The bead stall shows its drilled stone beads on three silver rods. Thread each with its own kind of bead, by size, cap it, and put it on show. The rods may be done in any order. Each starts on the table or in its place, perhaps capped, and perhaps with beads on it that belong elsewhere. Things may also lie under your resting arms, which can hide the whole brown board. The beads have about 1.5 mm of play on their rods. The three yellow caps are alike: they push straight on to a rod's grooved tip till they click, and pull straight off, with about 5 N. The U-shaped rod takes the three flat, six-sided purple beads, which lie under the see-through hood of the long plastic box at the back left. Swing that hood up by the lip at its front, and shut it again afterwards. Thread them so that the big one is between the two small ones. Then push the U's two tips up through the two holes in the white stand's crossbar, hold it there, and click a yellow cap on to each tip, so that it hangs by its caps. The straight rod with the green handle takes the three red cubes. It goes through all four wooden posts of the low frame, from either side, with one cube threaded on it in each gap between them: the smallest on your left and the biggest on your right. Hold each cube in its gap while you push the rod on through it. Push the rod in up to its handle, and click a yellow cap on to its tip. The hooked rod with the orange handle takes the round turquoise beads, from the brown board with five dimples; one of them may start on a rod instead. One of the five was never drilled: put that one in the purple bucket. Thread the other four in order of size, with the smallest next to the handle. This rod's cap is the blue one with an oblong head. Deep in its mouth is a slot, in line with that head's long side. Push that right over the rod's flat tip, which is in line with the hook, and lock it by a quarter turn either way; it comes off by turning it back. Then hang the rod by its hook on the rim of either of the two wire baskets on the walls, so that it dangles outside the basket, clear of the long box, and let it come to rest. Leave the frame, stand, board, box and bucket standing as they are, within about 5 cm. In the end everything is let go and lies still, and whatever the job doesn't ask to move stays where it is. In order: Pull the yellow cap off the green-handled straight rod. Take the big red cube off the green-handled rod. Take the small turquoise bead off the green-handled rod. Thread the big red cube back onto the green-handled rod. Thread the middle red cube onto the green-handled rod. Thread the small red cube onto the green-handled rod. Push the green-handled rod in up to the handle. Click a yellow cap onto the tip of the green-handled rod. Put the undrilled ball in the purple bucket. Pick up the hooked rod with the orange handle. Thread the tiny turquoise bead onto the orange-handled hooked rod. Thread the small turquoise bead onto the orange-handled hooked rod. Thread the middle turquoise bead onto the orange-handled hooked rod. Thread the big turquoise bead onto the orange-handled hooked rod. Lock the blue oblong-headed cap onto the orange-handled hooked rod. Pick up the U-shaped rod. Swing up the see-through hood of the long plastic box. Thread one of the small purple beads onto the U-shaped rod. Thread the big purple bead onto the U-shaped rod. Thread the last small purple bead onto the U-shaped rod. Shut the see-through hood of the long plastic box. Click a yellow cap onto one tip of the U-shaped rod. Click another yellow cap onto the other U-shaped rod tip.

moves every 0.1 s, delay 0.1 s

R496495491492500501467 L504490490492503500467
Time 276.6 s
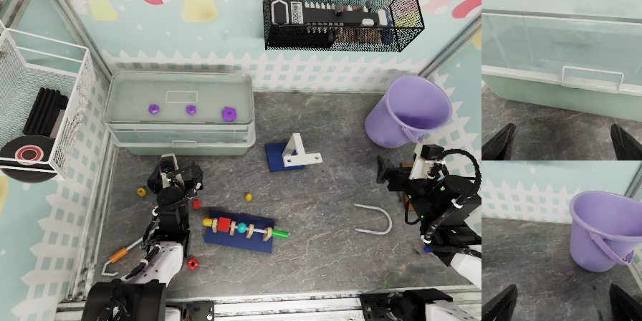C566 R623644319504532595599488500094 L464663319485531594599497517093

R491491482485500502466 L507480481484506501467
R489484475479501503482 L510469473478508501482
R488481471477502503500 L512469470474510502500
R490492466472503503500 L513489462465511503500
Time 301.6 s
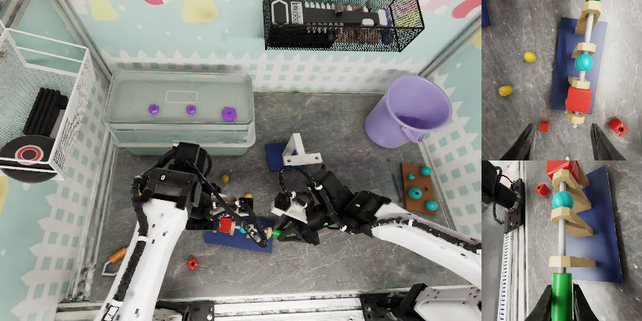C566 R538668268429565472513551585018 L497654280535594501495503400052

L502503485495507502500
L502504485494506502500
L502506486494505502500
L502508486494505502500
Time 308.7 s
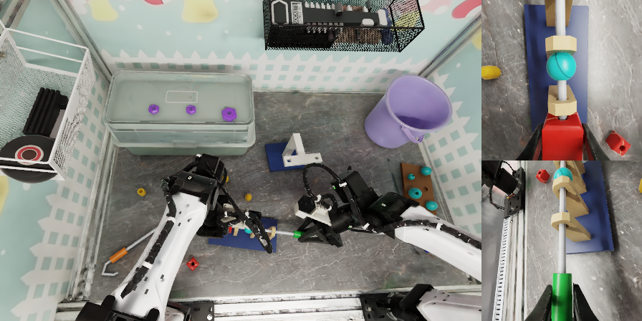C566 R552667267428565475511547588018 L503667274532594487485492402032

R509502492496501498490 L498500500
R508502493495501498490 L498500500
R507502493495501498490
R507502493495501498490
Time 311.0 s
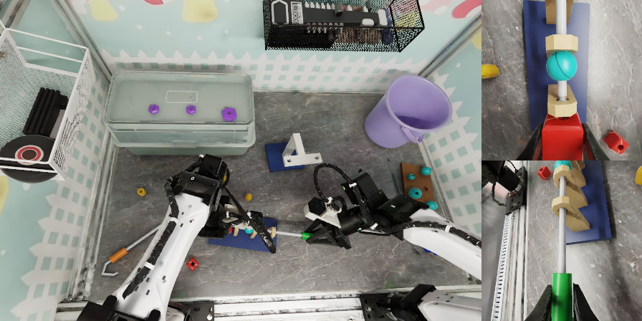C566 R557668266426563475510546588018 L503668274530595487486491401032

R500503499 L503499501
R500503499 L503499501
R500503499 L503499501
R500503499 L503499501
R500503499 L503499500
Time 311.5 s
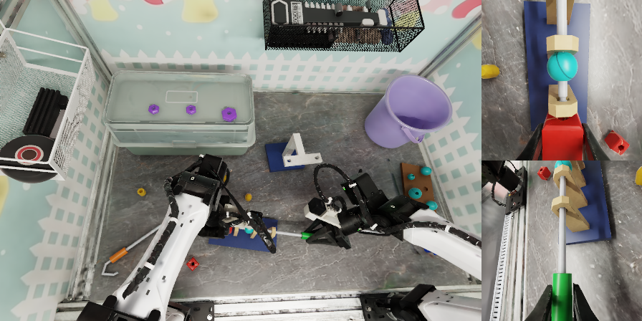C566 R557668266426563476510546588018 L503668274530595487485491401032

R501502499 L502500500
R501502499
R501502500
R501502500
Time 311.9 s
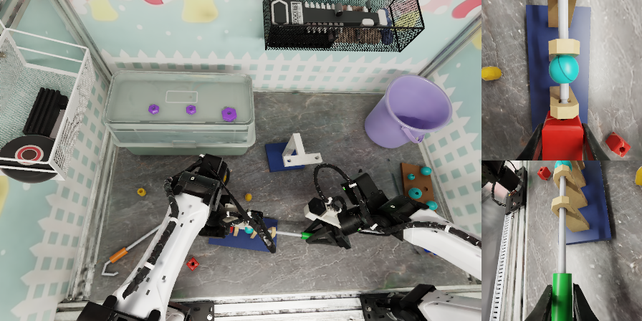C566 R557668266426563476510546588018 L503667275531594488485492401032

R501502500
R501502500
R501502500
R501502500
R501502500
R501502500
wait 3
L499485499
L499470498
L501461504499496500490
L503460508499492501490
L504473512498485501490
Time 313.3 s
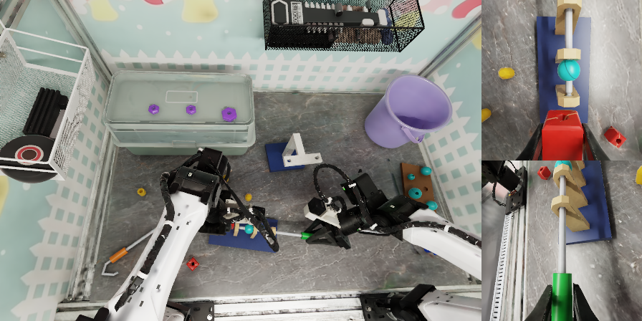C566 R557668266426563475510546588019 L504659277532594491487495401032

L504485516497479502490
L502496521496474502490
L501501527497472502490
L499507533499471503490
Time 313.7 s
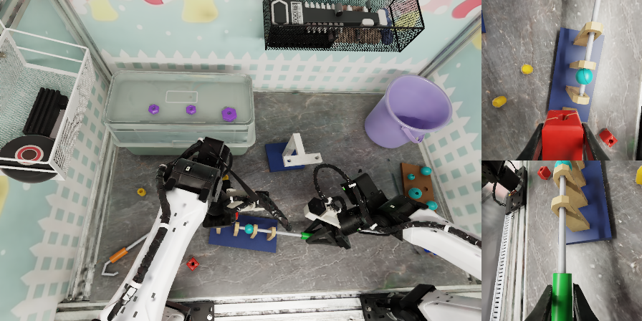C566 R557668266426563475510546588019 L506653281534594497505495400032

L497511537500470503490
L496513539502470503490
L494516541503470503490
L491520540503469503490
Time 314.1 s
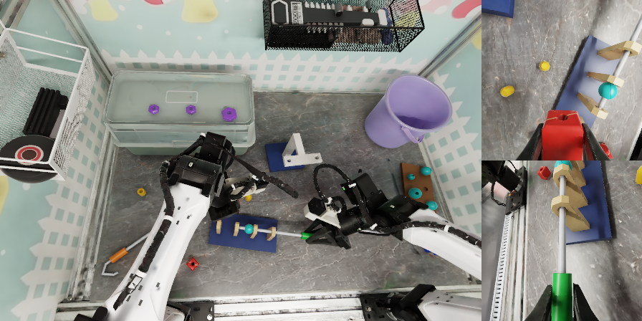C566 R557668266426562475510546588019 L506655289534594505531494405032

L488525537502469504490
L486529533501469504490
L486529531502469504490
L485529528503469504490
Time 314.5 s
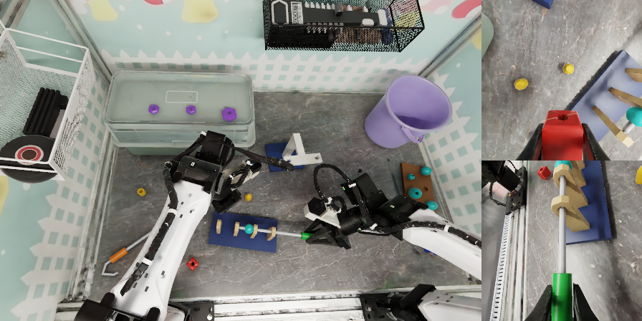C566 R557668266426562475510546588019 L505660296530594514555494417032

L485529525503468504490
L484529520504468504490
L484527516504469504490
L484525509505471504490
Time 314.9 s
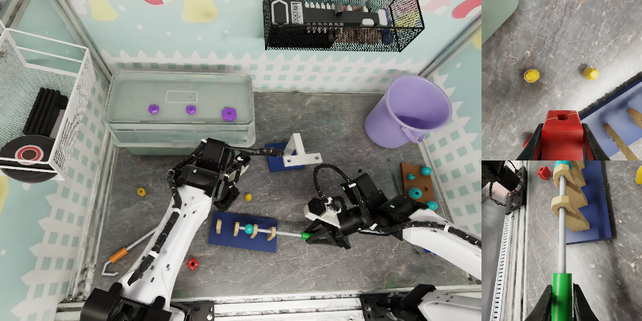C566 R557668266426562475510546588019 L501668298523595520576495436032

L485518506506473503490
L488511505507478503490
L491507510508485502490
L493505514508490502490
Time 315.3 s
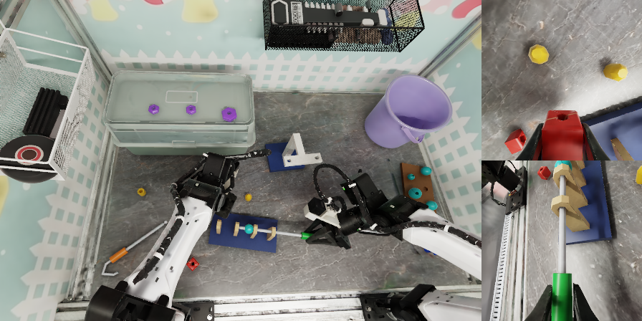C566 R557668266426562475510546588019 L498676295516596523589496454032

L494507514507494502490
L495508513506496503490
L495509512505497503490
L495510511504497503490
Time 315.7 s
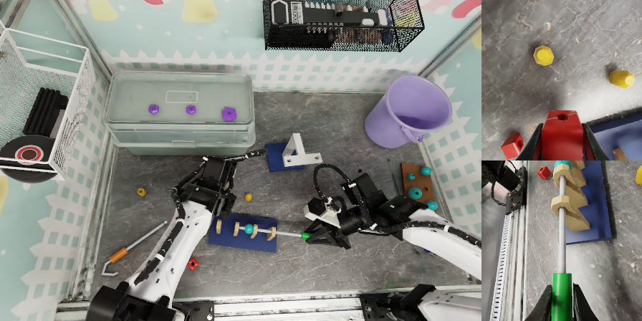C566 R557668266426562475510546588019 L498678296516595527591496458032

L495512510504497503490
L494511509503498504490
L494510508502498504490
L494508509502498504490
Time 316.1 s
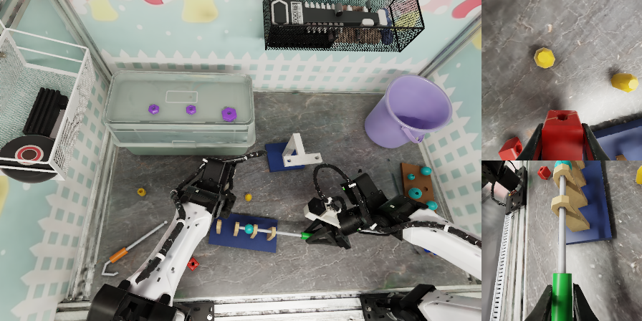C566 R557668266426562475510546588019 L498679297517594529591496459032

L494507508502498504490
L494507508502498504490
L494507508502498504490
L495506507502498503490
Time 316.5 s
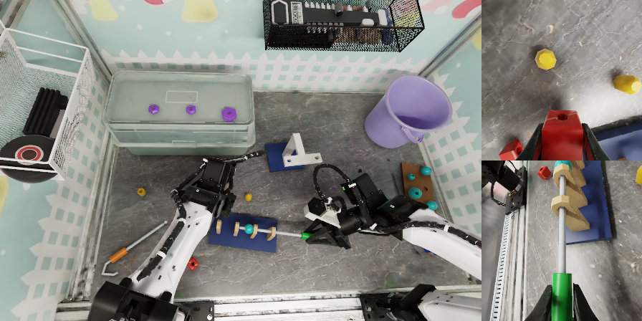C566 R557668266426562475510546588019 L498680298515594529591497459032

L496503505502499502490
L498501502
hold
hold
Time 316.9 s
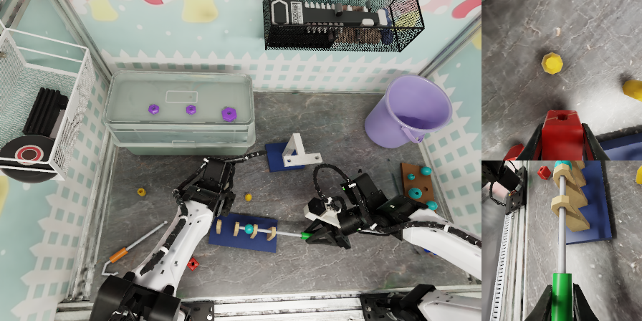C566 R557668266426562475510546588019 L497681299513594531592500460032

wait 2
L500503499
L500507499
L500510500
L501511500
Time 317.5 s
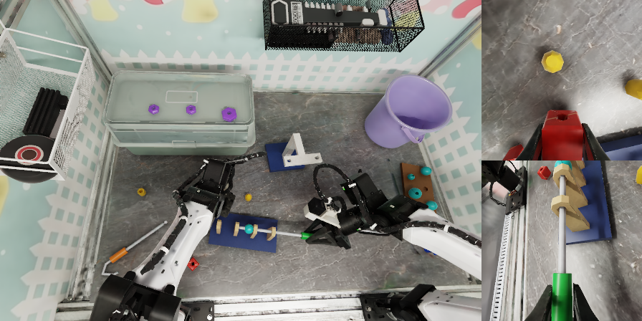C566 R557668266426562475510546588019 L497682299513594531592501460032

L501508501
L501503502
L502501502
L501500502
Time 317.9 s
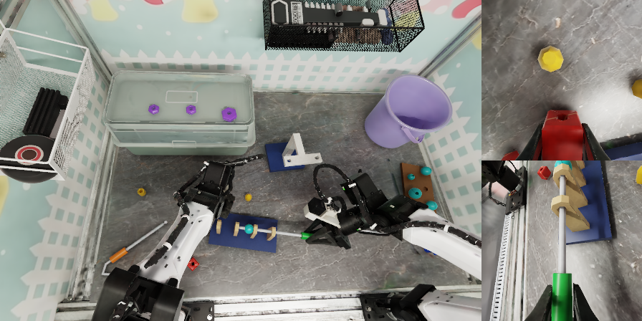C566 R557668266426562475510546588019 L496684298513594531592501460032

L501500501499500500523
L501501500499500500523
L501500500499500500521
hold
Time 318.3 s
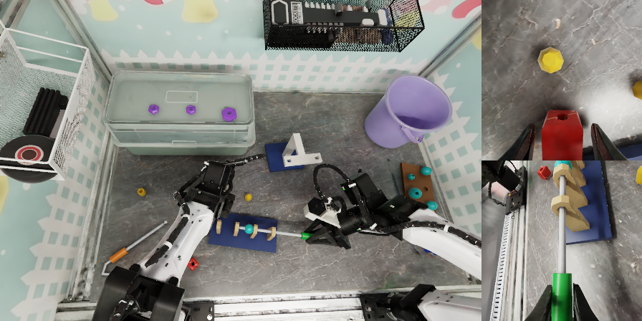C566 R557668266426562475510546588019 L497684299513594531592501460053

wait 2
L500483499
L499468497
L498461495498496499500
L498460493496492498500
